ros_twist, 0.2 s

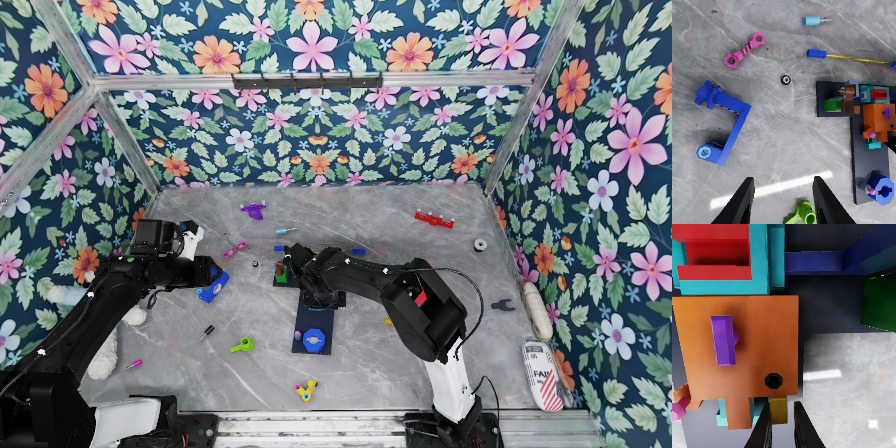R 293 -35 36, 21 -4 -98, -6 -100 3, 16. L 314 243 154, 47 -31 -83, -10 -95 30, 42. Camera -119 -67 883, 62 1 -78, 0 -100 -1

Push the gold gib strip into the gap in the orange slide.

right_twist: {linear: {x: -0.017, y: -0.017, z: 0.069}, angular: {x: 0.02, y: 0.00, z: 0.01}}
right_gripper: {position: 0.015}
left_twist: {linear: {x: 0.136, y: -0.015, z: -0.040}, angular: {x: 0.15, y: -0.09, z: 0.15}}
left_gripper: {position: 0.042}
